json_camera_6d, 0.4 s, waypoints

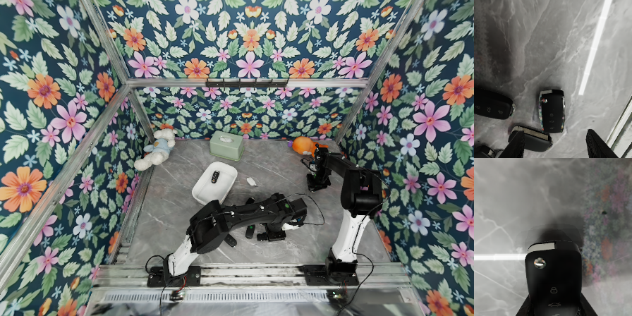R 393 158 1000, 0 63 78, 100 -1 1, 32. L 144 310 810, 0 62 78, 14 77 -62, 56. Camera 896, 0 -63 -78
{"right": {"position": [0.393, 0.158, 1.000], "rotation": [-0.014, -0.775, 0.632, 1.000, -0.012, 0.009], "gripper": 0.032}, "left": {"position": [0.144, 0.310, 0.810], "rotation": [0.990, -0.112, 0.084, 0.140, 0.773, -0.619], "gripper": 0.056}}

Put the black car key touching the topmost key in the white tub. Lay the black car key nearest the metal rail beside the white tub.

{"right": {"position": [0.393, 0.162, 1.001], "rotation": [-0.011, -0.770, 0.638, 1.000, -0.009, 0.007], "gripper": 0.054}, "left": {"position": [0.136, 0.314, 0.819], "rotation": [0.989, -0.102, 0.111, 0.149, 0.769, -0.622], "gripper": 0.057}}
